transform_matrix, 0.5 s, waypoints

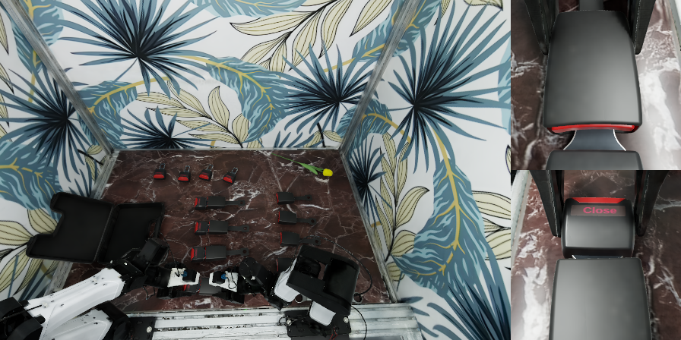R 111 15 21, 7 86 -51, 100 -8 0, 48. L 117 109 28, -6 -66 -75, -100 9 1, 53. Camera -74 -72 894, 61 -6 -79, -4 -100 4
right matrix: 0.040 0.997 0.067 0.111 0.505 -0.078 0.860 0.015 0.862 -0.001 -0.507 0.021; gripper: 0.048
left matrix: -0.058 -0.996 -0.065 0.117 -0.749 0.086 -0.657 0.109 0.660 0.010 -0.751 0.028; gripper: 0.053

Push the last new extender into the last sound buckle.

right matrix: 0.050 0.996 0.072 0.110 0.509 -0.087 0.856 0.011 0.859 -0.006 -0.512 0.019; gripper: 0.005
left matrix: -0.060 -0.997 -0.046 0.121 -0.755 0.075 -0.651 0.102 0.653 -0.004 -0.757 0.027; gripper: 0.012
